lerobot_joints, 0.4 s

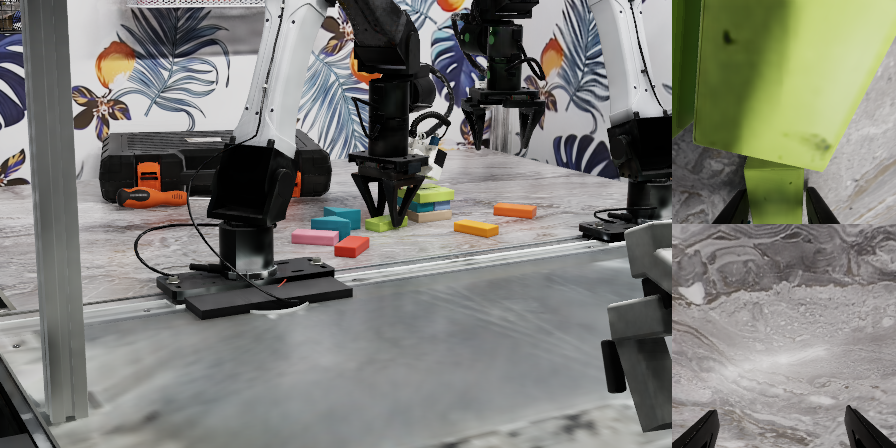R joints -1 110 87 -66 0 13, 363 -312 83, 0 0 -100, -24 -97 0, 81. L joints -57 115 78 -53 0 16, 202 3 20, 0 0 -100, -95 -30 0, 38. Camera -1104 759 360, 87 -45 -23, -46 -89 0
{"right_j1.pos": -0.5, "right_j2.pos": 110.5, "right_j3.pos": 86.8, "right_j4.pos": -65.5, "right_j5.pos": 0.3, "right_j6.pos": 13.1, "right_grip.pos": 89, "left_j1.pos": -57.1, "left_j2.pos": 115.3, "left_j3.pos": 77.9, "left_j4.pos": -52.5, "left_j5.pos": 0.0, "left_j6.pos": 16.2, "left_grip.pos": 42}

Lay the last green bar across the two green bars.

{"right_j1.pos": -0.5, "right_j2.pos": 110.5, "right_j3.pos": 86.8, "right_j4.pos": -65.5, "right_j5.pos": 0.3, "right_j6.pos": 13.1, "right_grip.pos": 89, "left_j1.pos": -57.0, "left_j2.pos": 112.2, "left_j3.pos": 81.4, "left_j4.pos": -59.2, "left_j5.pos": 0.0, "left_j6.pos": 16.3, "left_grip.pos": 24}
